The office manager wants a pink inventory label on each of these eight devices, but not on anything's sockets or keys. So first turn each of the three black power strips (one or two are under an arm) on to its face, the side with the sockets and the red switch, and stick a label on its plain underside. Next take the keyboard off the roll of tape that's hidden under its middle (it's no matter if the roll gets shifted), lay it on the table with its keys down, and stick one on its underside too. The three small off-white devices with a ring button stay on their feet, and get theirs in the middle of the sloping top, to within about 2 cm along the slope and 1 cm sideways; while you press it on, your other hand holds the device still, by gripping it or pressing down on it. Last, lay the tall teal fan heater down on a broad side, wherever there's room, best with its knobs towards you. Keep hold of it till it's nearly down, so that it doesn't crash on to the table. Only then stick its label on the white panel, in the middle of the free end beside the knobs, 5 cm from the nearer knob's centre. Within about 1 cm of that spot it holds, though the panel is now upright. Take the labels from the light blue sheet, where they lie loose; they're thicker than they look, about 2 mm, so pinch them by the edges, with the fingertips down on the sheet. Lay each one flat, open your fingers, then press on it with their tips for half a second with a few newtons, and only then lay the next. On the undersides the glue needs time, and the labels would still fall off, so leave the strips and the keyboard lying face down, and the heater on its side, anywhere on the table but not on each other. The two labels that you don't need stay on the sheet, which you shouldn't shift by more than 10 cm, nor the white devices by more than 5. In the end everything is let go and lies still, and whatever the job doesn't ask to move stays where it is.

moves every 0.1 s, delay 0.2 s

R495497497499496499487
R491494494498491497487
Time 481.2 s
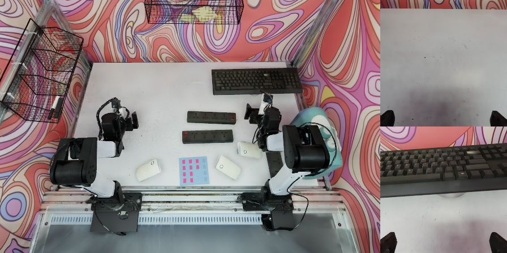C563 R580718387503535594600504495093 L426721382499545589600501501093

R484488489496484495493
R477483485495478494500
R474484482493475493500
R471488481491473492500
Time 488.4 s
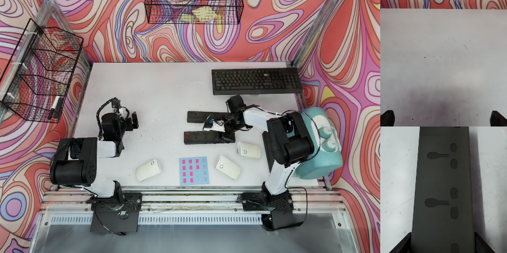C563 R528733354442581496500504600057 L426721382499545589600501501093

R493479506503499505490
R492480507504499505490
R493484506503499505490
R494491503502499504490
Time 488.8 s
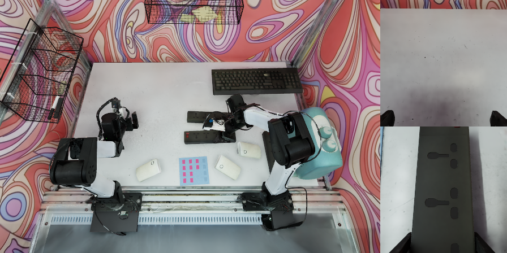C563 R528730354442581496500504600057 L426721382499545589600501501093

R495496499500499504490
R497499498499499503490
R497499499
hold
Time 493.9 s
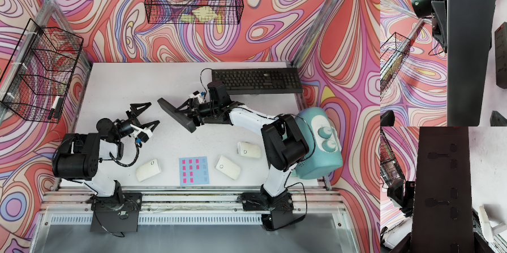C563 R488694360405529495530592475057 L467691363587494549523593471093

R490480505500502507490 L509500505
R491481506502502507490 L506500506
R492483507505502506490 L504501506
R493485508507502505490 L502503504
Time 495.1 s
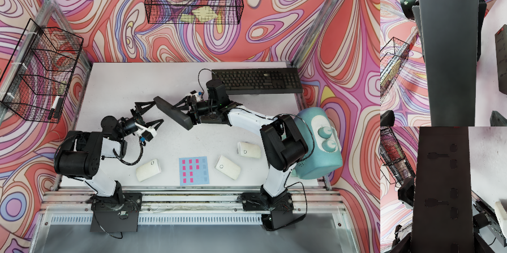C563 R485688360403522494523592469057 L471691364588494547522593472093

R500500502
hold
hold
hold
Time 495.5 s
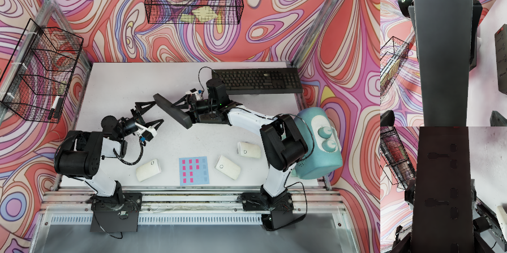C563 R485688361403522496522593471057 L471691364588494547522593472093

hold
L507499503
L514499507
L513500507
L511501509
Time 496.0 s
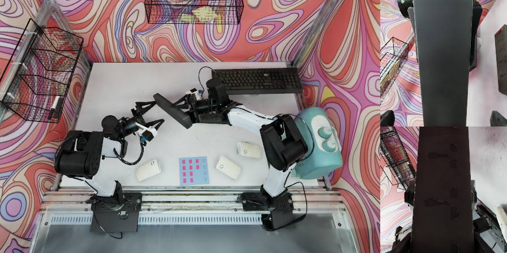C563 R485688361403522497522593471057 L473691365588494546522593472093

L509501509
L510500508
L508501507
L506501507
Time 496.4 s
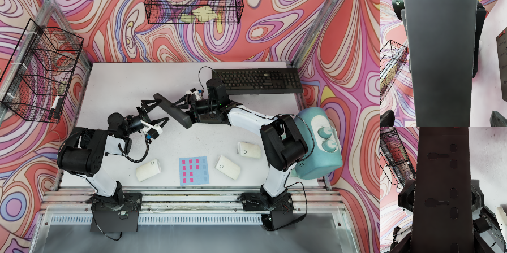C563 R485688361403522497522593471057 L477691367589493545521594472093

L506501507
L507500506
L507500506
L504501504
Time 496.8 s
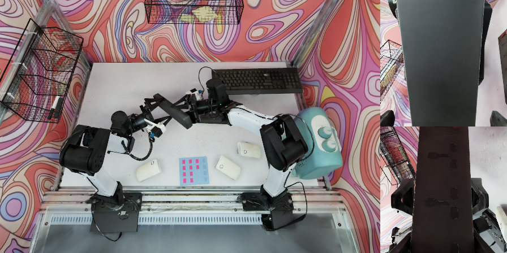C563 R485688361403522496522593471057 L480691368589494546521593472093

L501501503
L499501502
hold
hold
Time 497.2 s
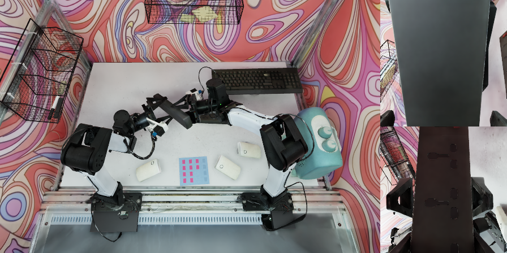C563 R485688361403522496523593471057 L482691369588494546521593472093

hold
hold
L499500500501500501460
L500500500501500501460
L500500500500500500460
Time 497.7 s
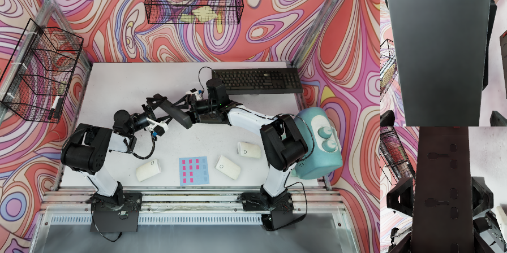C563 R485688361403522496523593471057 L482691369588494547521593472083

L499498500501500500460
L499498500501500500460
L499498500501500500460
R501501499500500500525 L500498500
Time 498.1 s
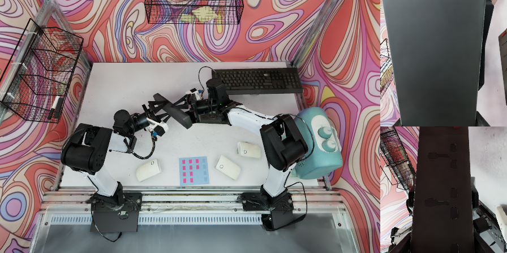C563 R485688361403522496522593471057 L482692369588495547521593471057

R501501500500500500525 L500498500
R501501500499500500521 L500498499
R501504499 L500494499
R502506499 L501492499503501499490
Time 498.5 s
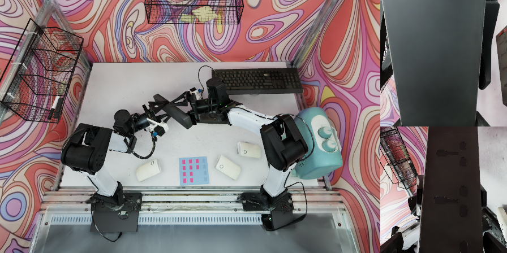C563 R485687361402521496521594473080 L482693370588496547520593469057

R502506499498501498500 L500492499503501499490
R511504500 L495494495502500500490
R520502500 L491496492500499501490
R532502502500499497500 L490500488496498504490
R542503504502497496500 L490505486492497507490
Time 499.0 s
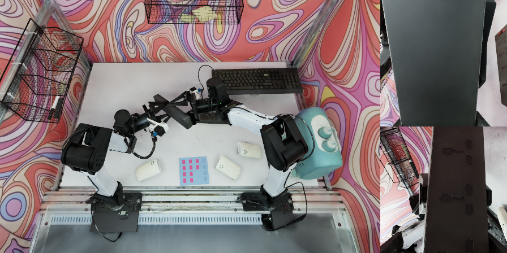C563 R485686361402521496521594473080 L482693369588497547520593469057

R538509504505493494500 L494510487488497509490
R528513501506490493500 L497517490485496510490
R517515499508487492500 L500524491482495511490
R513524497507486491500 L501526492480495511490
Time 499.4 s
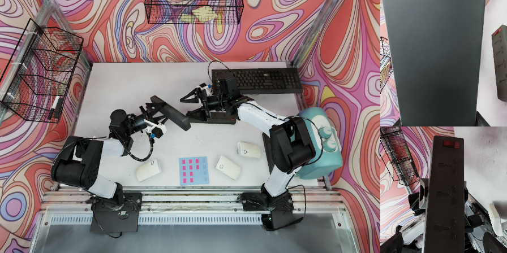C563 R496684364403524496524595479080 L479691366587502549516593467057

R512534498505486489500 L503525491480495512490
R514538497504486488500 L503520492481494513490
R516536498506486488500 L503516493481494513490
R517534498508485488500 L503515492481494514490
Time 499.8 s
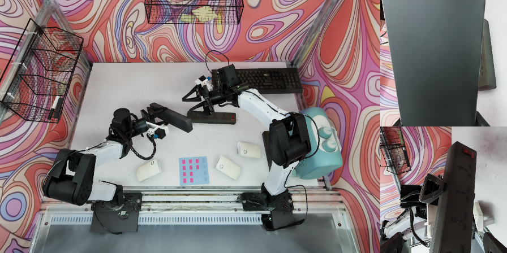C563 R498683366406531488531595498080 L479698363583521551508587451057

R519535498509484486500 L502517491480494514490
R520537498510483485500 L502517489480494514490
R522538498510483484500 L501517488480493514490
R523539497510483483500 L501514488480493513490
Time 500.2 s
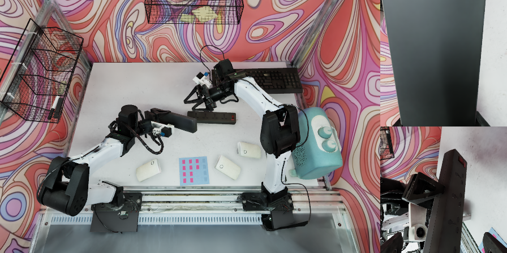C563 R501687368411541480538591518080 L481702362576541550500577437057

R524538497510482483500 L501512488480493513490
R524537498511482483500 L501511489480493512490
R524537499510482483500 L501514488479492512490
R525537499510482483500 L501519487478492513490
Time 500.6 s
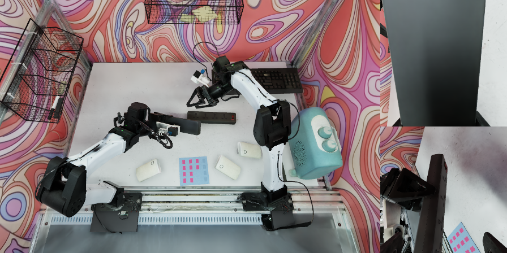C563 R504693371420555476543580542080 L483707359566560545493565424057

R525536499510482482500 L500520485477492513490
R525536499510482482500 L500518485478492513490
R524536499510483482500 L500515485478492513490
R524536500510483482500 L500514484478492513490
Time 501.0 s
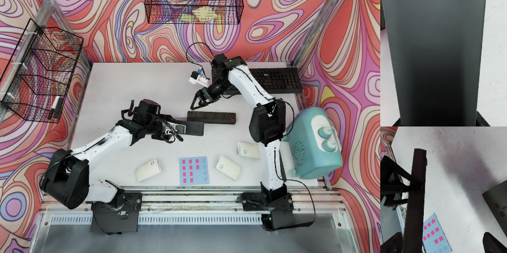C563 R508698374432569477543564564080 L484711356554576537490549413057

R523537500510482482500 L500515483478492513490
R522536501510482483500 L499516482478492513490
R520536500510481483500 L498516480477492514490
R520536501511481483500 L498516479477492514490
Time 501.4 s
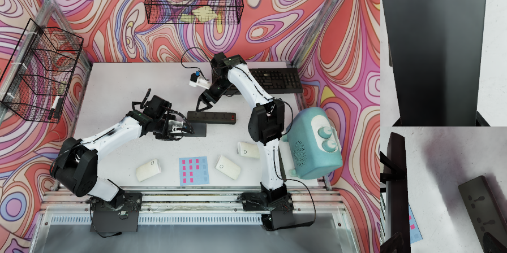C563 R513702376445581482539544581080 L486715354541587525491532406057

R520537502512481483500 L497521479477492514490
R520537502512482482500 L497528477477492514490
R520532502512483484500 L494531479481494512490
R518523503512485486500 L493529481486496509490
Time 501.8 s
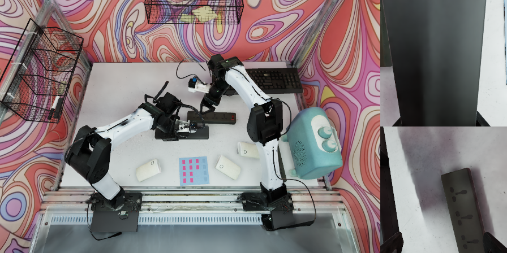C563 R517709379459590487528526592080 L488721352529595512494514401057

R517516502510487488500 L493522484490497505490
R513509500507491491500 L494514486493498503490
R511510498505493493500 L494514486493499503490
R510513495503494493500 L494514485493499503490
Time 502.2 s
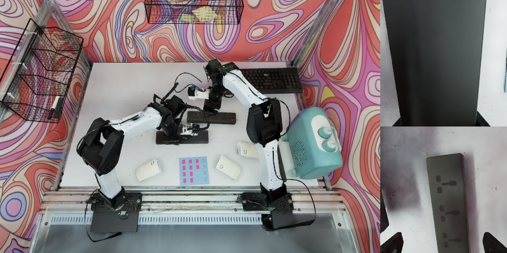C563 R520716381471595495517511598080 L488728351522597504498505400057

R510515494501495493500 L494515485493499503490
R509514494501496494500 L493515484493500503490
R509514494500496494500 L493514484493500503490
R509514493500496494500 L494514485493500503490
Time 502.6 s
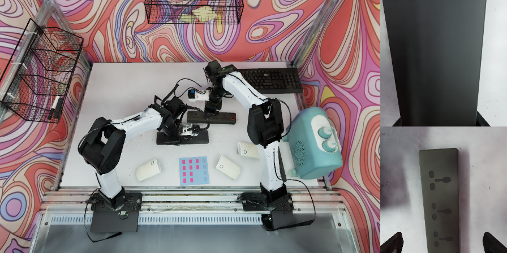C563 R522718382474597499511504599080 L488730351522597504498505400057

R508512493500496494500 L494513485493500503490
R508510491499498495500 L494511485493500503490
R508507491498499496500 L493509484493500503490
R507505491497499496500 L493508484493500503490
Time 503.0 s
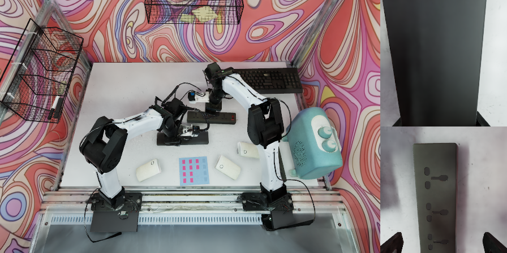C563 R522721383476597502508500600080 L488732351522597504498505400057

R507504491497500496500 L493508484493500503490
R507505490496500496500 L493507483493500503490
R507504490496500496500 L493507485493500503490
R507504490496500497500 L495505487494500503490
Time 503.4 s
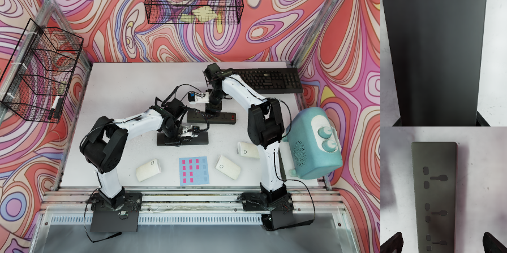C563 R522721383477597503507499600080 L488733351522597504499504400057

R506504490496500497500 L497502491496500501490
R504503492497500498500 L499500495
R502501496 L501499497
R501500498 L501498499
